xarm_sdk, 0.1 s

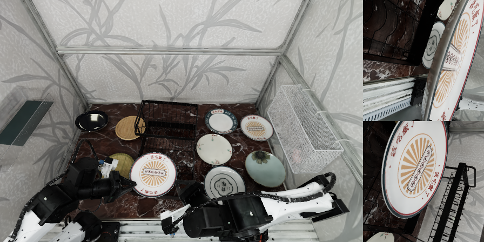R 84 -47 301, 66 56 -49, 37 32 87, 37. L 120 127 231, 30 -76 -58, 27 -51 82, 4. Camera -114 -41 887, 63 -2 -78, -1 -100 1
right.set_servo_cartesian([83.8, -47.2, 301.1, 119.3, -0.1, 130.3])
right.set_gripper_position(328)
left.set_servo_cartesian([119.7, 126.6, 230.9, 125.2, 2.9, 23.4])
left.set_gripper_position(40)

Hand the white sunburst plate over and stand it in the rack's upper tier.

right.set_servo_cartesian([83.8, -47.2, 301.2, 119.3, -0.1, 130.3])
right.set_gripper_position(323)
left.set_servo_cartesian([143.3, 109.0, 270.0, 118.8, -0.1, 29.3])
left.set_gripper_position(0)
